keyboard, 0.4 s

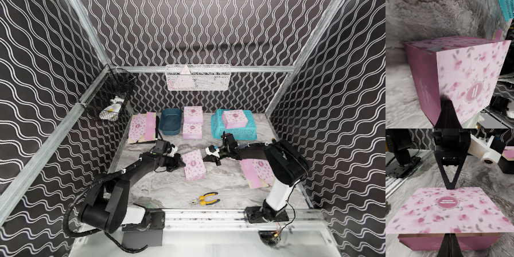R 64 709 335, -93 32 -20, -21 1 98, 0. L -52 717 312, 70 70 15, 68 -71 16, 0. Camera 799, 0 78 63, 100 0 0

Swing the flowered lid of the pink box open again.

R> r1 s2 l1 L> d1 r1 l1
